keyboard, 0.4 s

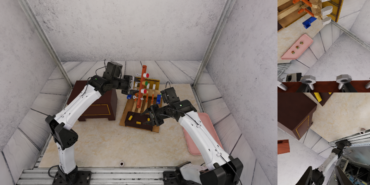R 23 598 355, -77 63 12, 31 52 -80, 41. L -5 528 521, 78 51 36, 15 -71 69, 48. Camera 881, -1 74 67, 100 1 0

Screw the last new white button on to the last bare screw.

R> a25 f35 s27 q9 l7 L> x44
